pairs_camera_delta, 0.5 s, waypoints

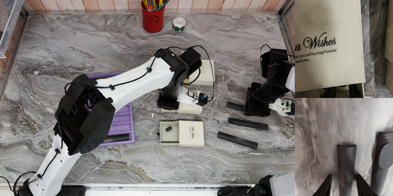R 353 35 722, 1 39 92, -31 88 -37, 42. L 81 21 728, 11 43 90, -22 89 -40, 22. Camera 693, -1 -40 -92

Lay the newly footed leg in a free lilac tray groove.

R: position x=-1 y=-1 z=-9 rotation rx=-0.6 ry=+0.0 rz=-0.1 grip=-42 | L: position x=-2 y=-7 z=-14 rotation rx=-0.2 ry=-0.4 rz=+0.1 grip=-22
